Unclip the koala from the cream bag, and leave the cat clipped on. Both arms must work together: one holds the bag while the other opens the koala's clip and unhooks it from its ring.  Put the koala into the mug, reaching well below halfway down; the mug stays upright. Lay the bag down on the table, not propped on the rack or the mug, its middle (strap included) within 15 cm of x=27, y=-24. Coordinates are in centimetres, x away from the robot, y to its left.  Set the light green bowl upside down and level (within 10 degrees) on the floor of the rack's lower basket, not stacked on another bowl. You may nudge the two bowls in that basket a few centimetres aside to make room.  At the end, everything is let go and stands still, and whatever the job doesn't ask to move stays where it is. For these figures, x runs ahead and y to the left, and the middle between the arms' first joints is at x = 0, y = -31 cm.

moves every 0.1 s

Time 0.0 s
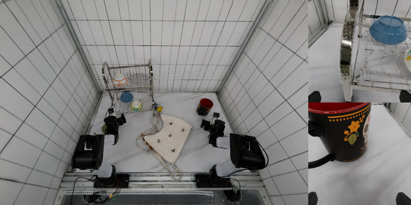C550 R611702378518547586597505477093 L434694386482536592597493522093

L498499493497507502460
L497498486494514504460
L495496476491525506460
L497494470488533508479
L503498465485540509488
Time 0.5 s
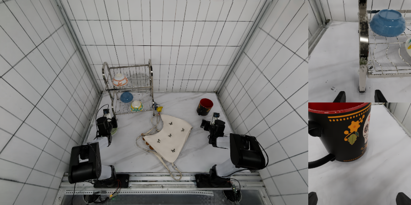C550 R611702378518547586597505477093 L428692379494542590600499507033

L510503463483545509500
L513502464483548508500
L514500462483549508500
L515501458483549507500
L516505454482549506500
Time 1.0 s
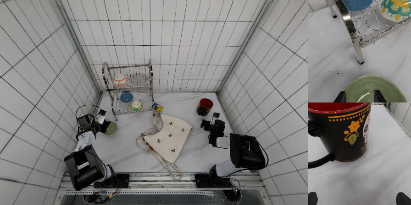C550 R611702378518547586597505477093 L424691368526562574591510460033

L516511449482548504500
L515510447482547503500
L515509448483544502500
L514506451485541501500
L513505458488533501500
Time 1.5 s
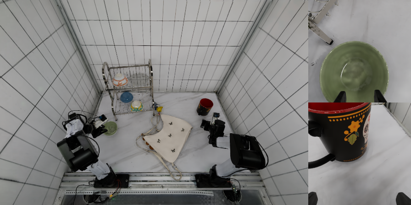C550 R611702378518547586597505477093 L423695354549577540559505420033

L510504464489526500500
L509501474492517499500
L507498483495510498500
L506496488496505497500
L505495491497502496500
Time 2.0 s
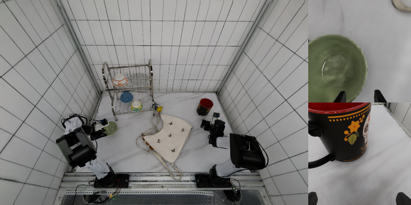C550 R611702378518547586597505477093 L424697348552581527544501410033

L505495493497501496500
L504495494497501496500
L504496495497500496500
L503497496498500497500
L503498497
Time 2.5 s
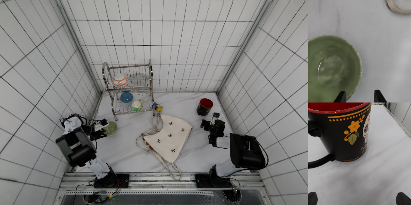C550 R611702378518547586597505477093 L425696346554580524543498410033

L502499499
hold
hold
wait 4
L505504505
L510508508
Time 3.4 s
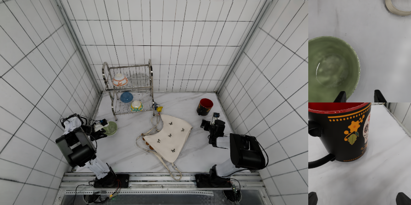C550 R611702378518547586597505477093 L425696346555580524543498410033

L515515510
L519521510
L518522509
L514521510
L510517509
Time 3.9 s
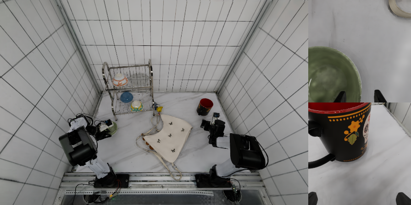C550 R611702378518547586597505477093 L431702349555580524543497410033

L509514507
L506510505
L505507503
L504505501
L504505500
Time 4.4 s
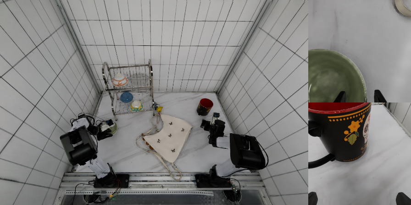C550 R611702378518547586597505477093 L432704351554580525544499410033

L505505499
L505505499
L504504499
L502502500
hold
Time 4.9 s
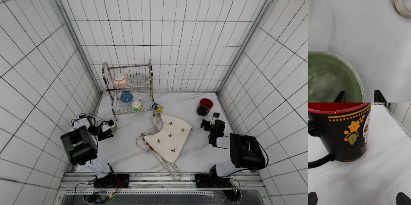C550 R611702378518547586597505477093 L433705351555580525544498410033

L500500500500500500467
L501500500500500500467
L501500500500500500488
L499501498
L499501498
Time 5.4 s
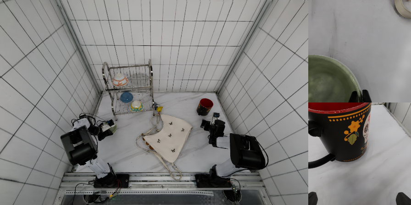C550 R611702378518547586597505477093 L433705351555579526544498410005

L500501498
L500501498
L500501498
L500501498
L500501498
L500501498
L500501498
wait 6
R496484494 L515493496499501500496
R493467489 L530485493499502500496
R481445483500497499500 L552473489499504500496
R470435480499494499500 L564461489500504499496
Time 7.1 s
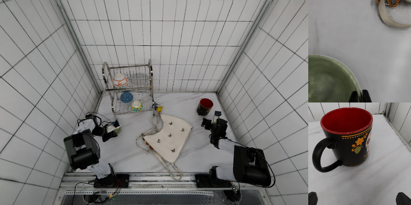C550 R607689375516543589598505480093 L444703346555581518539495408005

R456441479493483497482 L567452494504502499496
R449453478487473495482 L567449496505501498496
R440468478482465492460 L567451496503499497496
R429476478480458490460 L567452497502499496496
R420480478481454489473 L567450499503498497496
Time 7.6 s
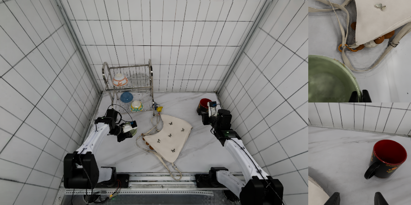C550 R586664371488548587599497515038 L473690338555583510528493404005

R418480478482453489493 L568445504505497496496
R416484479483453489500 L565443508508497496496
R416486479484453489500 L562444510508496495496
R416488479486453489500 L549451514509495494496
R418488480487453490500 L539458516508495494496
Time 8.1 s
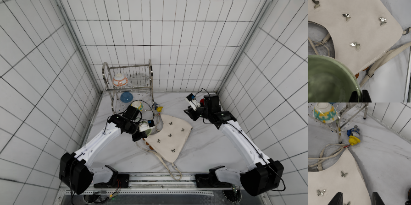C550 R553654368451564559573492568035 L496677332554584506524492403005

R418492480487453490500 L524469518508495494496
R418494480487453490500 L515474520508496494496
R418501479487454490500 L511475519509497493496
R420506478487454491500 L511475518510499493496
R430516477488465492500 L511474518510499493496
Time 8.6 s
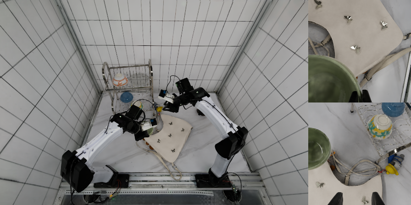C550 R518650368437575520524494597035 L498676333552585508529491405005

R439522476489475494500 L511474518511500493496
R458524476491486496500 L511476516510500493496
R470519482494492498500 L508484512508501494496
R486511489495496499500 L505491507504501496496
R493506495497498500500 L503495503502501498496
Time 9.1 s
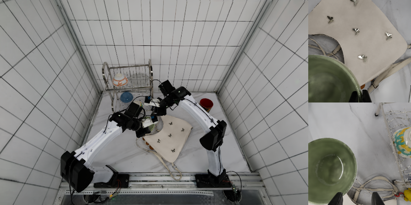C550 R503657362439579505507499600035 L501671338556582515529497404005

R497504498497499500500 L502496500
R498502497 L501498499
R498502497
R498502497
R499501498
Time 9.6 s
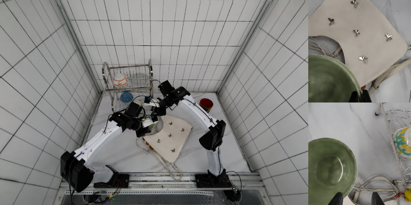C550 R502658363439579504507500600035 L501670338557581515528498404005

R499501498
R499500497
R500500497
R500500498
hold
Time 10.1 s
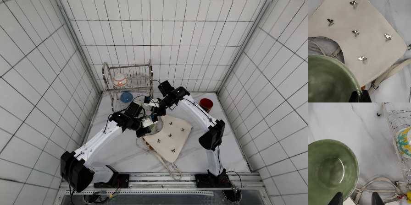C550 R502658362439579502506502600035 L501670338557581515528498404005

hold
R495505500501501501500
R490511500503501501500
R483518501504500501500
R478516500506500502500
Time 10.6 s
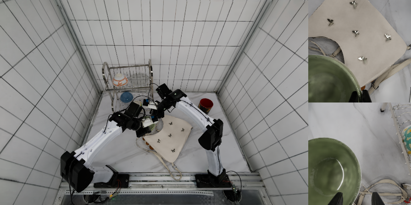C550 R499665361439580500506504600035 L501670338557581515528498404005

R478509504508501503500
R482510506507502502500
R487505508507502501500
R490505508506502501500
R494505506504502500500
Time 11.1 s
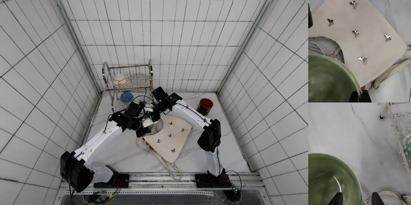C550 R493667361437578503505500600035 L501670338557581515528498404005

R497506505503502499500
R499506504502501499500
R500506504502501498500
R500506504502501498500
R500506503
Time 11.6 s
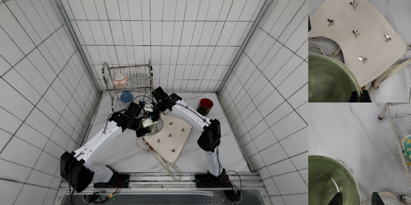C550 R493668362437578504506499600035 L501670338557581515528498404005

R499505503
R499504502
R500503501
R500502500
hold
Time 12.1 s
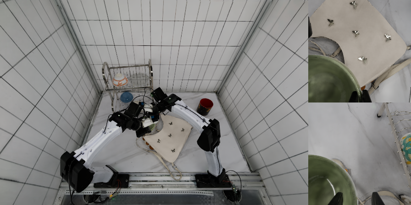C550 R493669362438578506507498600035 L501670338557581515528498404005

hold
R500499500500500501465
R500499500500500501465
R501499501501500500486
R501498503502500500494
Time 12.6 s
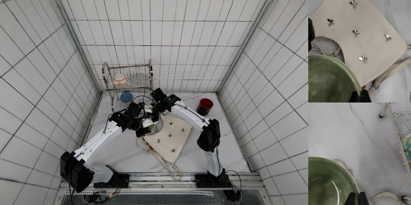C550 R492670361438578504506499600007 L501670338557581515527498404005

R502497503502501500494
R501497503502501500494
R501498502
R501497502
R501497502
R501497501
R500497501
R500497501
R501496502
R501497502
R501496501
R500496501
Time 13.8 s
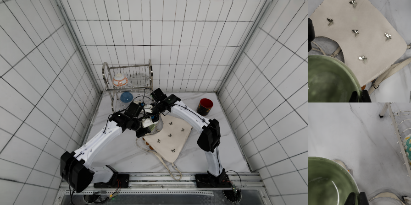C550 R492670361438578504506500600007 L501670338557581515527498404005

R500497501
R500497501
R500497501
R500497501 L500499500499499500524
R500498501 L500499500499499500524
R499498500 L500500500500500500518
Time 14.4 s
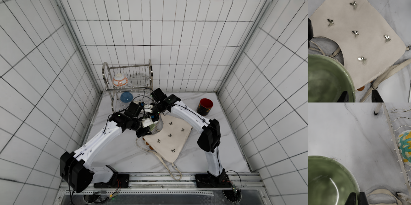C550 R493670364440580510508494599006 L502670337558580514529497404027

R497496493496497503495
R497497492496497503495
R497497492496497503495
R497497492496497502495 L491492500
R498498494497498502495 L482483498501500500500
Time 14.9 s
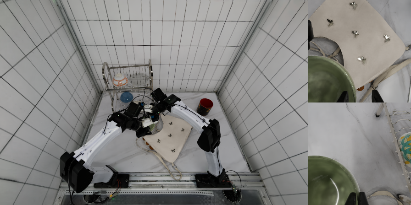C550 R492670362439579507507496600006 L501669338558580515528497404027

R499498496 L473475497495490493500
R499498498 L469472495488480485500
R501497497508495505495 L470476495481472477500
R503496496516490509495 L474482496475467472500
R505493494528483515495 L477493499471465469519
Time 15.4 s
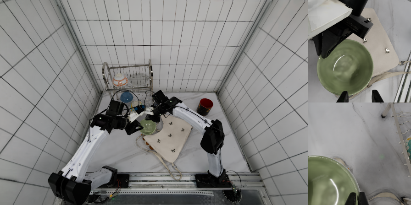C550 R494672359436577505500493600006 L488657339568568527555478419032

R502484498539478521495 L480497505471463467519
R498478502546474526495 L482500513472462465540
R494474504550473528495 L484501518474462464532
R491471504552472529495 L486506524475461464518
R490470501553471530495 L487508527476461464500
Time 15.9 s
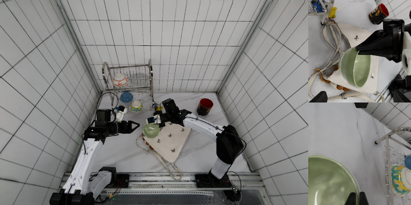C550 R498672355416553511478449583006 L479659343574551545566432468078

R489467499553471530495 L489511530476460464500
R488466497554471530495 L489511533477458465500
R488465494554471531495 L489512533479458467500
R488469492554471530495 L489511533481458470500
R490480492550474527495 L491508527485465476500
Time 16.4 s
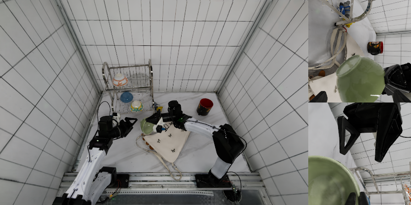C550 R494663353402517496483407532006 L477667351565541564539410518078

R494489492545476524495 L491505523489471481500
R497493493537482520495 L490502518495479488500
R499494495530486517495 L491502513498486493500
R500495499521493512495 L493502509500491497500
R499497503514497508495 L495503507500494499500
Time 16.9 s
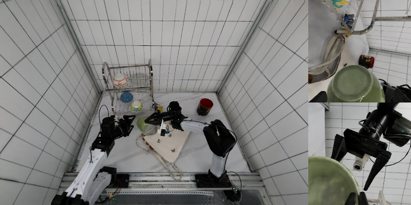C550 R493661349403501476500400496006 L476667355558537572522407530078

R499499507509501505495 L496504505500496500500
R498502510506503503495 L497505504500496501500
R497504512504505502495 L497505503
R497504513503505502495 L498505502
R497504512502505501495 L498502502
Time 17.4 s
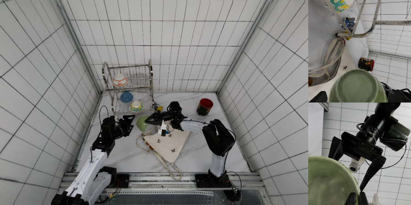C550 R493661349404500474503400491006 L475667356555537574521407531078

R498502509501504501495 L499501501
R498499506501503501495
R499498503
hold
hold
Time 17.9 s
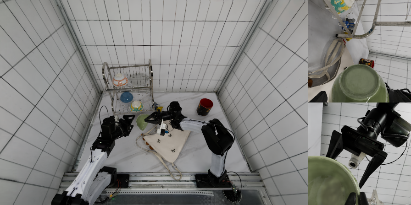C550 R492661351403499477504401489006 L475668356555537575521407531078

hold
hold
L504503505501502501500
L509505510501504501500
L514507516502505502500
L518507518502505502500
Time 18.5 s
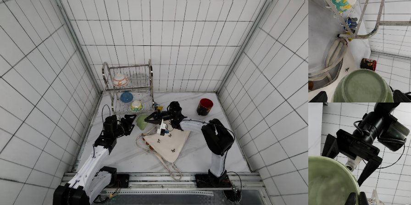C550 R492661351403499477504401489006 L477672359556540572523408533078

L518502517504504501500
L515495516506502500500
R499500498 L515493511505503500500
R499500498 L514494508504503499500
R498499497 L512494504502503499500
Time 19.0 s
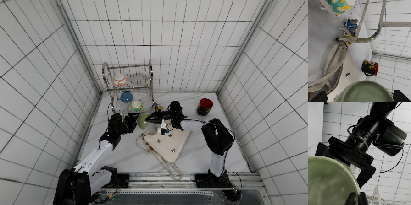C550 R493661353402500478503400491006 L480674365556539574525408530078

R498499496 L510493501502503499500
R498498496 L508494499501504500500
R499498497 L507494499501503500500
L505494500
R502499501 L505494500
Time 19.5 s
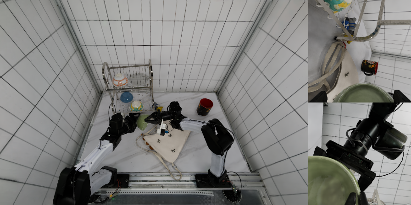C550 R492661351403499477503401490006 L481674365556538573525408529078

R502499502 L504494500
R502500502 L503495500
L501498500
hold
hold
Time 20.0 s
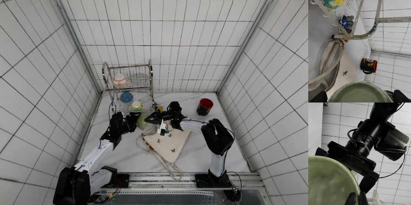C550 R492661351403499477503401490006 L483672365558538572525407528078

L500500500499500500472
L500500500500500500472
L500501500499500499482
L501501499500501499484
L501501499500501499484
L501501499500501499484
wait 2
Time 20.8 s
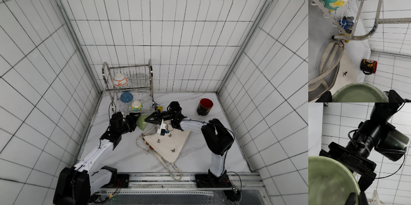C550 R492661351403499476503401490006 L482672365557538573525407529066

hold
L501501498
L501501498
L501501498
L501502498
L501501498
L501502498
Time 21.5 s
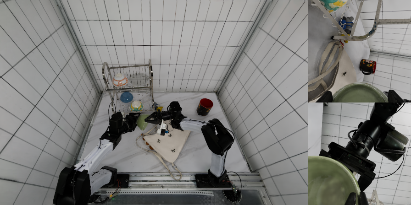C550 R493661351403499476504401489006 L482672365557537573524407528065

L501501498
L501501498
L501501498
L501501498
R500500500499501499523 L501501498
R500500500499501499523 L501501498
R500500500499501499518
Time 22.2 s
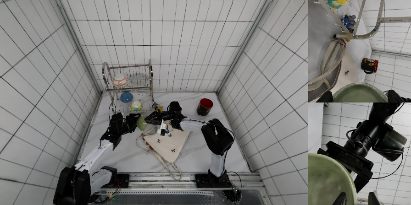C550 R492661351403499476503401489027 L482674365558538572525408529065

L500495501
L501495502
L501495502
R517496505499502500500 L500495502
R533491508498502500500 L500495502
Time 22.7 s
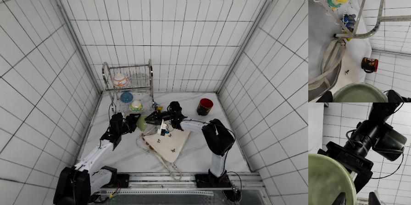C550 R494661351403500477502400491028 L483674364559538571525408529065

R555487511485509500500 L500495502
R569484512473514500500 L498495504
R571486506462517500500 L490494507503495508490
R565489501456517500500 L483491511507493516490
R561494498451518499500 L474489513511490527490
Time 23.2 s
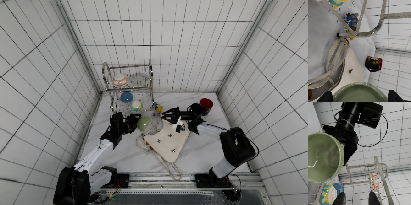C550 R521654355400496504505403524028 L482674364557542571533410528065

R561499499448519499500 L467488514513488534490
R562505498445519499500 L462490513514486539490
R561513498442519499500 L458492513514485542490
R561520497439519499500 L456493513514485544490
R560525495437519500500 L453491513515484545490
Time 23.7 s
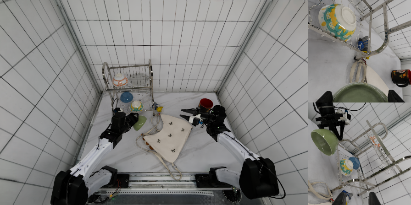C550 R548647355407506536522429567028 L473673367530551581568429519065

R560525493436519501500 L452488515516484545490
R559521491437519502500 L452484515517484545490
R554520487441517503500 L453483517517483545490
R550521483444515504500 L455483519518483545490
R538522482452511505500 L458487521517484543490
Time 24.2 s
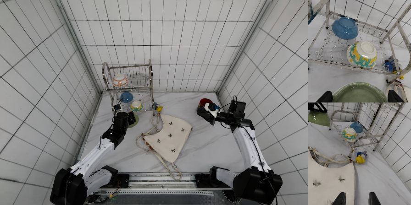C550 R573647358423535554548476584028 L461669372497543590594470517065

R525521481461507507500 L461492520515484540490
R507517481473501507500 L467491517513485532490
R499510486484499507500 L472487513513487525490
R495504491491497506500 L478485508511489516490
R495500495495497506500 L482487504509490509490
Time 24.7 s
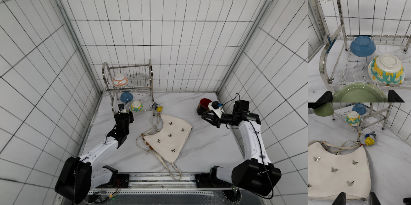C550 R578651353426548548554499584028 L455669377480529593598501521065

R496498497497497506500 L484491501507491504490
R496497499499497506500 L486495500505492502490
R496497500500497506500 L487499499503492501490
R496496500500498505500 L487501499502493501490
R497496500501498504500 L489501499502493501490
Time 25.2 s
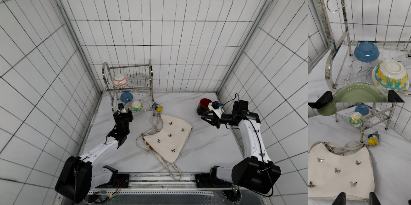C550 R578652353424547545553503585028 L453667378476525594597503524065

R498496500 L492501499501495500490
R499498500 L495500499501497500490
L497499500
hold
hold
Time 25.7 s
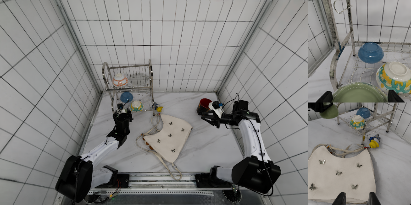C550 R577651353422544545551503586028 L451667377472524593596503528065

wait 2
L498502509
L495503518
L493504532
L494499541
L496490548504503499490
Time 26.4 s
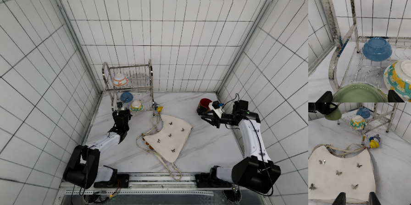C550 R577651353422544545551503586028 L446674385468529590595506531065

L497486549506504498490
L499487547506505498490
L499490544506505499490
L500493542505505499490
L501495541505504499490
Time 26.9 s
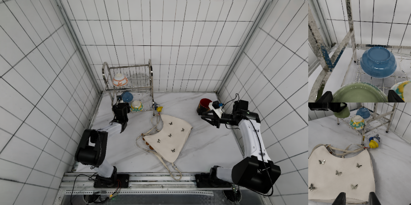C550 R577651353422544545551503586028 L443676402469528591595504531065

L501496537504504499490
L500496534504504500490
L501499525504504500490
L502501518504503500490
L504504512504503500490
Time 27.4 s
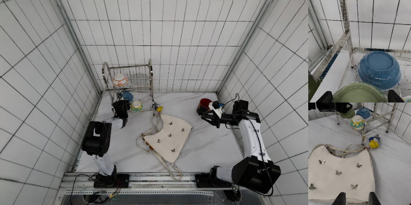C550 R577651353422544545551503586028 L442680410470526592595504531065

L504507509503503500490
L503513507502503500490
L503519505
L503524503
L503528501497502499490
